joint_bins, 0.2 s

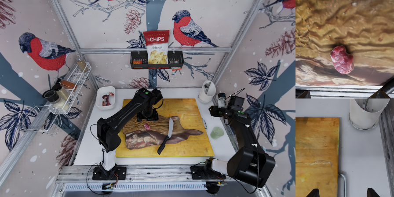R joints -22 73 59 -34 -14 -15, 344 -393 197, 70 0 -72, -1 -100 0, 53. L joints -42 109 113 -93 0 -45, 256 66 203, 1 -1 -100, 5 -100 1, 74. Camera -126 62 876, 65 0 -76, -1 -100 -1

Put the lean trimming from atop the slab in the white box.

128 128 128 128 128 128 160 128 127 123 132 128 124 225
